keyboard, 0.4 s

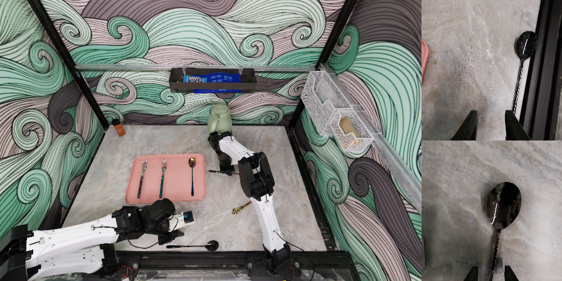R 104 857 522, 27 96 -1, 4 -2 -100, 33. L -109 792 223, 53 84 13, 22 1 -97, 33. Camera 877, 1 76 65, 100 -1 0

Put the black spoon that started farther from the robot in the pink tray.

R> f2 L> d6 f2 s13 e4
